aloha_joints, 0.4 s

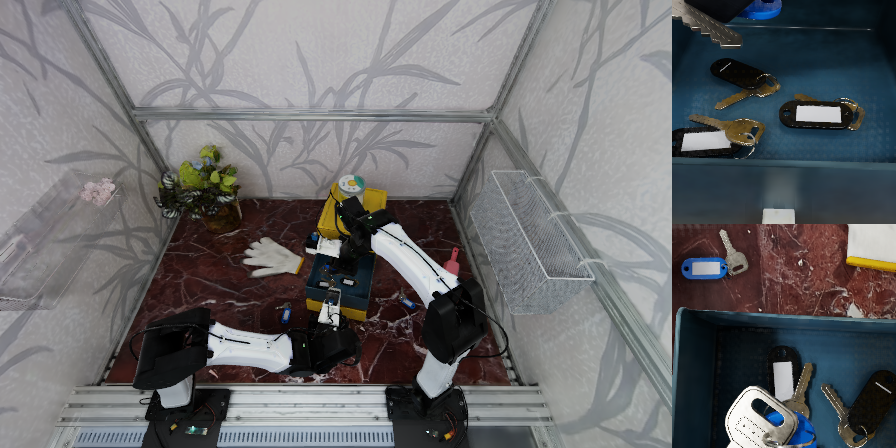R joints 30 99 90 -65 -21 -48, 303 -64 183, 6 45 -89, 99 -16 -1, 20. L joints -78 105 57 1 -59 -41, 220 -68 114, 90 -18 -39, -20 -98 -1, 12. Camera -122 -65 887, 64 -1 -77, 0 -100 1
[-1.363, 1.834, 0.999, 0.017, -1.028, -0.720, 0.13, 0.526, 1.720, 1.575, -1.128, -0.375, -0.840, 0.22]

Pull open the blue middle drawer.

[-1.362, 1.834, 0.999, 0.019, -1.027, -0.718, 0.00, 0.531, 1.758, 1.374, -0.857, -0.358, -0.794, 0.00]
